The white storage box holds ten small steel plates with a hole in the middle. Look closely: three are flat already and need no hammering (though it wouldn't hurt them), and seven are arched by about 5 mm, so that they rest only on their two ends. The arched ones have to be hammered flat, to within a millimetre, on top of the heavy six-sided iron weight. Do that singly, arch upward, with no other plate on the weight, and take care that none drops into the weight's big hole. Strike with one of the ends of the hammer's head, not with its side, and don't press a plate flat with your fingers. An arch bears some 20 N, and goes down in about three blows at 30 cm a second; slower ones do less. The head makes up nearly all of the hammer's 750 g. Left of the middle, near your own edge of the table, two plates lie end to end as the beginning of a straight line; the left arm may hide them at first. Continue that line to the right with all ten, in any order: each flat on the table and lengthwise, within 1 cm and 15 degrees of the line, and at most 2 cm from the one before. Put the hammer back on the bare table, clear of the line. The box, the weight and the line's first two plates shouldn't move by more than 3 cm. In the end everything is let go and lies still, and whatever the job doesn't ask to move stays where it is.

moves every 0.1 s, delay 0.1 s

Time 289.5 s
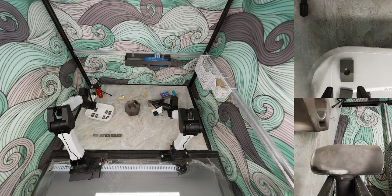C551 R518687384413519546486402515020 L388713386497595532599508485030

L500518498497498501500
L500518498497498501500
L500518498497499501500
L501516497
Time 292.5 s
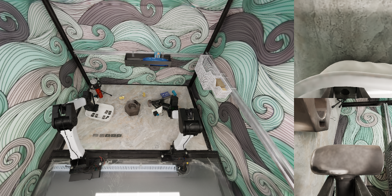C551 R518687384413519546486402515020 L388724387496595531599509486023

L500501499499500500490
L500501499499500500491
L500501499499500500491
L500501499499500500491
L501489492
L502477484
L503465477
L503454472
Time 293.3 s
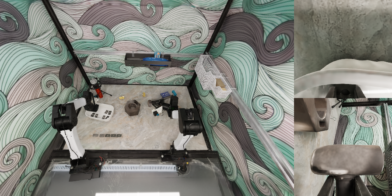C551 R518687384413519546486402515020 L389723384497596527599508485022

L502441478503502501490
L501434484505504501490
L508438490505507500490
L516441495505509499490
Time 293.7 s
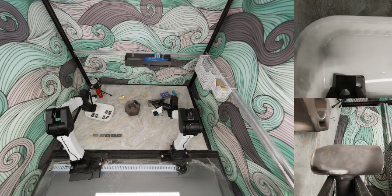C551 R518687384413519546486402515020 L390709378497596527598508483022

L528454500505510499490
L540466501505510499490
L546476500505510498490
L546479502506508498490
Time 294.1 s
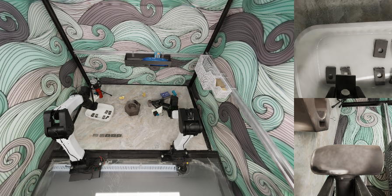C551 R518687384413519546486402515020 L400703378500596527595508471022

L543479502507506498490
L542480502507505498490
L542480502507504498490
L541481503507504498490
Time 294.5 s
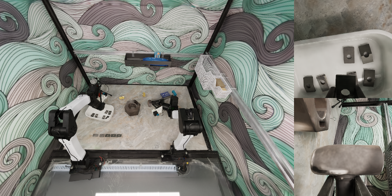C551 R518687384413519546486402515020 L415702378503596527592507462022

L540481505508503498490
L539481506508503498490
L540481508508503498490
L540481510508504498490
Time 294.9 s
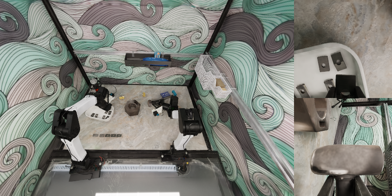C551 R518687384413519546486402515020 L429702376507596527589507454022

L541482512508504498490
L541486511507504498490
L541488510506503498490
L541488510506503498490
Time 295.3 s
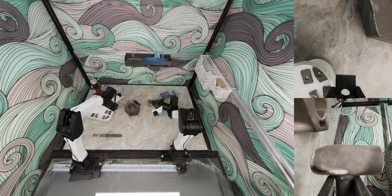C551 R518687384413519546486402515020 L444701377509595529585508447022

L542486511506503497490
L542486510506504497490
L541487509506504497490
L541488508505504498490
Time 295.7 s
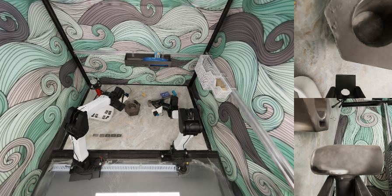C551 R518687384413519546486402515020 L458701378513594531580508441022

L541488508505504498490
L542487508505504498490
L541487506504504498490
L539488506504503498490
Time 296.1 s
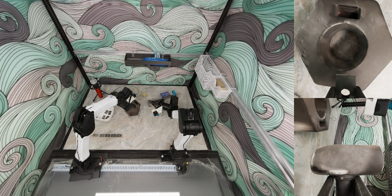C551 R518687384413519546486402515020 L472701379516594531575509435022

L527488505503501498490
L521492504502500499490
L516495505501500499490
L517496506501500499490
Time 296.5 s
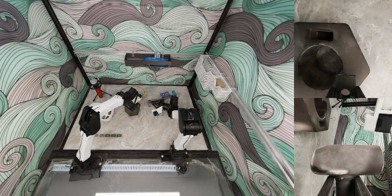C551 R518687384413519546486402515020 L481701380517594530573509432022

L514496504501500499490
L509496503501500500490
L504496503500499500490
L502494505
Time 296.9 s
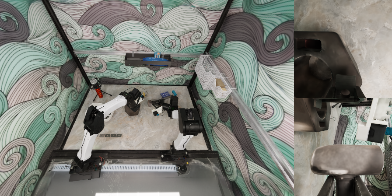C551 R518687384413519546486402515020 L484704379516595528571509430022

L501495505
L500496504501498500490
L501497505501498500490
L501499505500498500490
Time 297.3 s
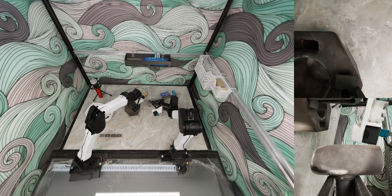C551 R518687384413519546486402515020 L484706379514595526571508430022

L501496505
L500494504
L500494503
L500494503
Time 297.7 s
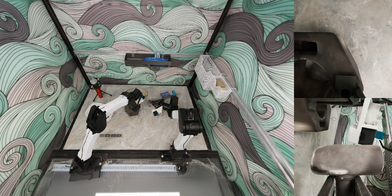C551 R518687384413519546486402515020 L484707380514596525571508430022

L500494503
L500494503
L500494503
L500494503
L500494503
L500494503
